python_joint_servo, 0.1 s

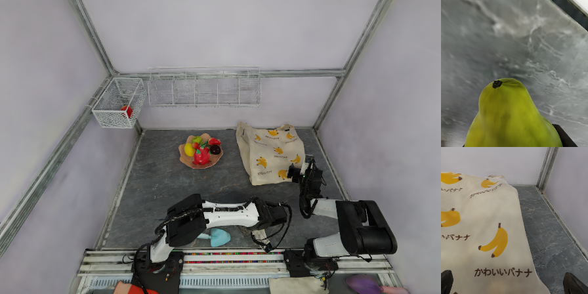R joints 0 83 20 45 15 -1, 376 -350 118, 91 -27 -31, -25 -96 11, 96. L joints -77 118 89 -61 -15 71, 131 -64 53, 24 6 -97, -53 85 -8, 53. Camera -121 49 882, 64 0 -77, -1 -100 -1
right.servo_j([-0.006, 1.452, 0.346, 0.782, 0.268, -0.020])
right.gripper.move(0.096)
left.servo_j([-1.345, 2.063, 1.558, -1.066, -0.270, 1.233])
left.gripper.move(0.053)

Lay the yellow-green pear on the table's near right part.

left.servo_j([-1.334, 2.097, 1.577, -1.067, -0.275, 1.233])
left.gripper.move(0.050)
